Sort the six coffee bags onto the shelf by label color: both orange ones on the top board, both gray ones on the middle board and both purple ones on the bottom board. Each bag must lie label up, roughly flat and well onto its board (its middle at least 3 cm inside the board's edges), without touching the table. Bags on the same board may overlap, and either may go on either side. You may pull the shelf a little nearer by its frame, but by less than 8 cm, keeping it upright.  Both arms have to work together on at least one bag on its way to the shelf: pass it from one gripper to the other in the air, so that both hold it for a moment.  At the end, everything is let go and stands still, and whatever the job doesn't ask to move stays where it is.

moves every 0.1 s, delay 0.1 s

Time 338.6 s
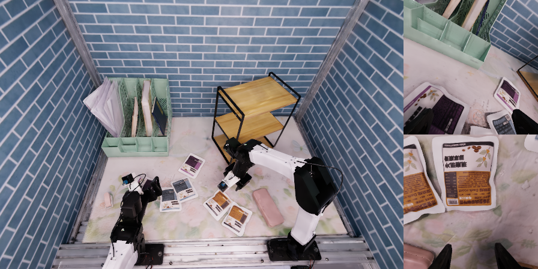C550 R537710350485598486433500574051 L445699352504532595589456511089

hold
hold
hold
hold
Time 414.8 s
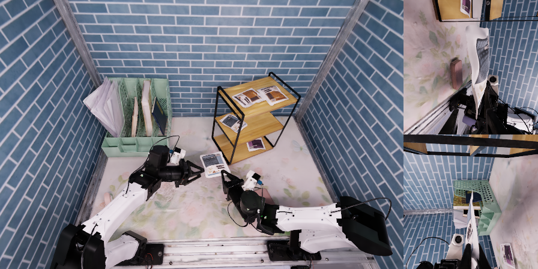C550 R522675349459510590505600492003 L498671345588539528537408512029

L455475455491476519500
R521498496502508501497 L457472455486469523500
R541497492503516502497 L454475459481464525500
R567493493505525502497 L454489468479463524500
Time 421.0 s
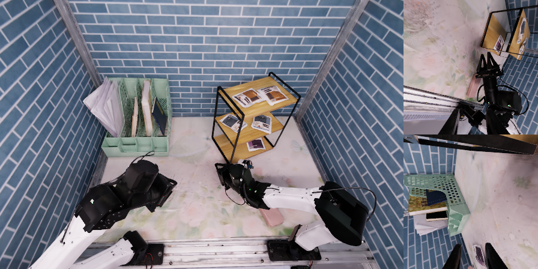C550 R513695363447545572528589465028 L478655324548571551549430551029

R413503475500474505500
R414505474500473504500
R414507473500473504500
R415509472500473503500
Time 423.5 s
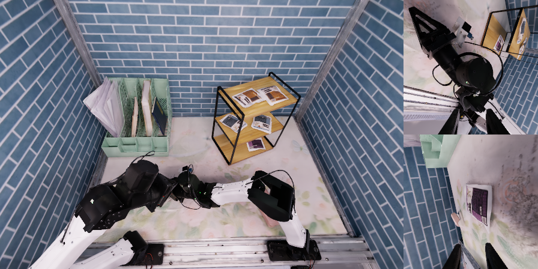C550 R459707346417547531544588483028 L478655324548571551549430551029

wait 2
R497513500
R494525499500502500500
R493533500
R494532500
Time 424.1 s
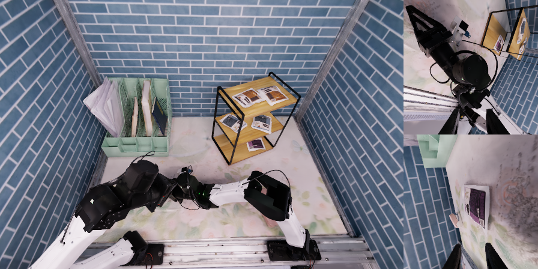C550 R457714345418548530545588483028 L478655324548571551549430551029

R494521503
R493511507501502503500
R493506507502502503500
R494506506501502502500
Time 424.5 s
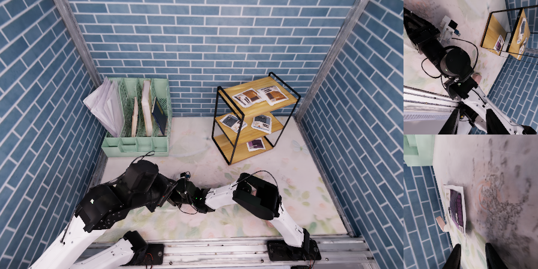C550 R455721345417548530545588482028 L478655324548571551549430551029

R493507507
R491509507
R485509509
R481509511
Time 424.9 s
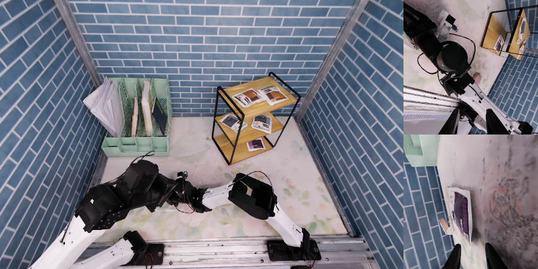C550 R450721348416544531541590484028 L478655324548571551549430551029

R479504512499502497500
R480500511499502496500
R490502507498502495500
R499507503498501494500
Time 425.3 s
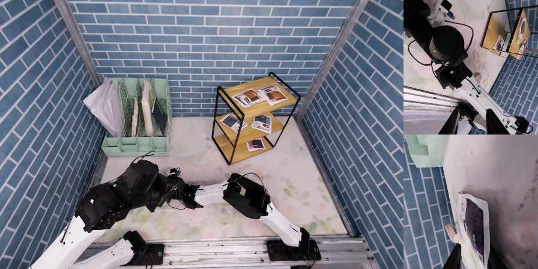C550 R441717351415542531539591485028 L478655324548571551549430551029

R506514499498501493500
R507515499498501494500
R506512499499501495500
R505511500499501496500
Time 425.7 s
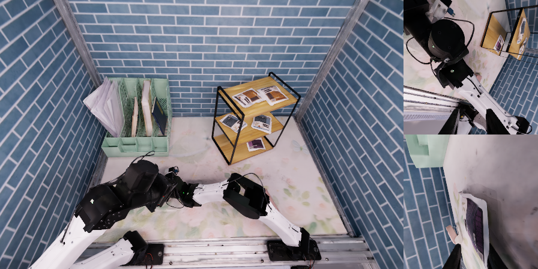C550 R442718351416544531541590484028 L478655324548571551549430551029

R505510500499501496500
R504507500499501497500
R503504500
R501502500
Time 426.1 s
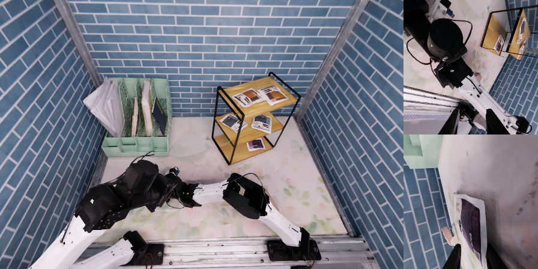C550 R443720351417547531544588482028 L478655324548571551549430551029

hold
hold
hold
R496497501500500500471
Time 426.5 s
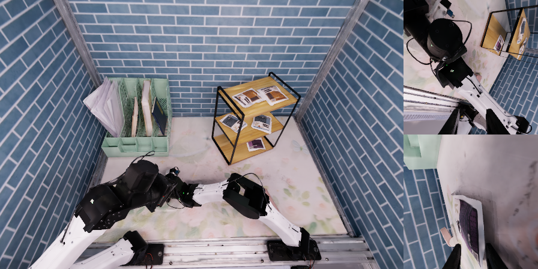C550 R443721351418547531544588482028 L478655324548571551549430551029

R493494503500500500471
R490485504500500501489
R493486502499500498494
R511477499499503498495
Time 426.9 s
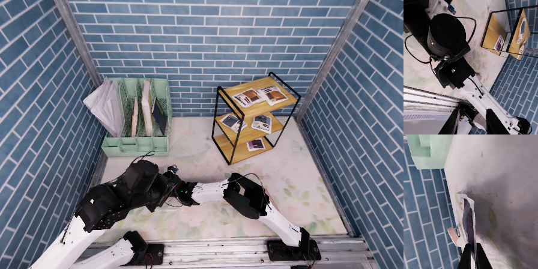C550 R441717352417546532543589483005 L478655324548571551549430551029

R526461498500507501500
R552454496500513501496
R569446497501518502496
R576446500502522504496
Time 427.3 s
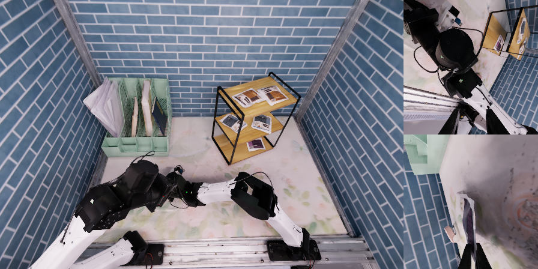C550 R455713350424552538547585477004 L478655324548571551549430551029

R578449502503524505496
R580457503502526505496
R582464503502526505496
R584468503501527504496
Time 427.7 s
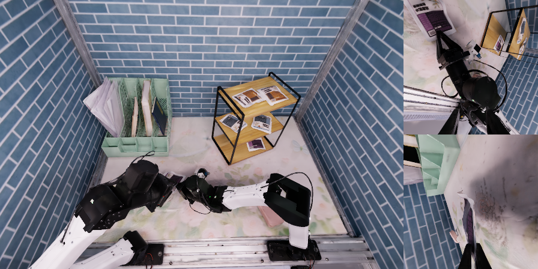C550 R481704348435553554542585468004 L478655324548571551549430551029

R587474503500527503496
R590479503499528501496
R592485501498528500496
R596490503497529499496
